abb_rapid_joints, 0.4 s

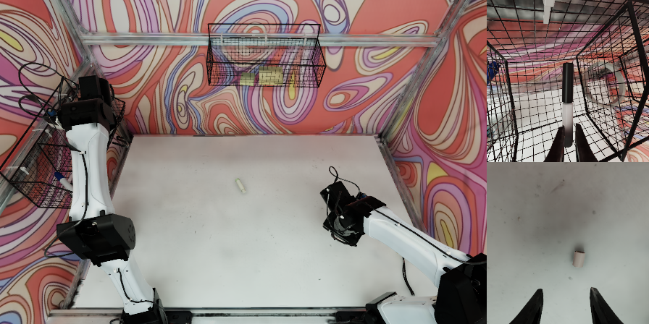R joints 24 77 50 -51 16 61, 249 -244 86, 28 -18 -94, -62 -78 -4, 45. L joints 12 109 131 -80 -28 -60, 400 476 333, 36 55 -75, 93 -23 28, 10. Camera -119 56 880, 63 0 -78, 0 -100 0
T_ROB_R: MoveAbsJ [23.8,77.3,49.7,-51.4,16.4,61.1], vmax, fine, tool0;
T_ROB_R: g_MoveTo 45.1;
T_ROB_L: MoveAbsJ [11.9,108.5,131.4,-79.7,-28.0,-60.4], vmax, fine, tool0;
T_ROB_L: g_MoveTo 9.6;

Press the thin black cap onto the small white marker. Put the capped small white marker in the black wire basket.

T_ROB_R: MoveAbsJ [22.2,80.2,43.4,-46.0,22.5,69.7], vmax, fine, tool0;
T_ROB_R: g_MoveTo 46.1;
T_ROB_L: MoveAbsJ [15.7,116.3,136.0,-78.4,-22.8,-57.9], vmax, fine, tool0;
T_ROB_L: g_MoveTo 0.0;
